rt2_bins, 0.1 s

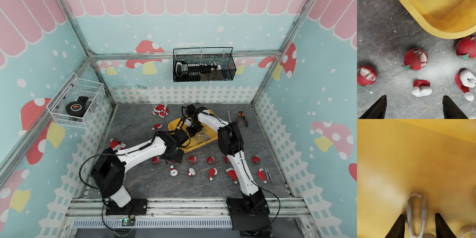R 436 -56 17, 4 9 -100, 65 -76 -4, 36. L 226 75 105, 16 -5 -99, -25 -97 0, 67. Camera -121 42 884, 63 0 -78, -1 -100 0

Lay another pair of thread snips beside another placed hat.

0 128 128 128 128 127 128 173 139 130 128 128 127 119 72
